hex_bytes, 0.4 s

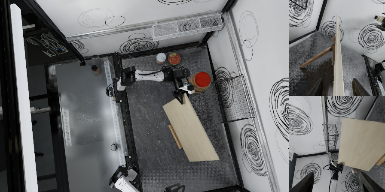R 197 1130 -314, 73 21 65, -17 98 -13, 70. L 260 1259 167, 34 19 -92, -81 -44 -39, 46. Camera 1537, 0 99 16, 100 0 0

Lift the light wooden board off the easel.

805801800800800800394800800800800800800FFF
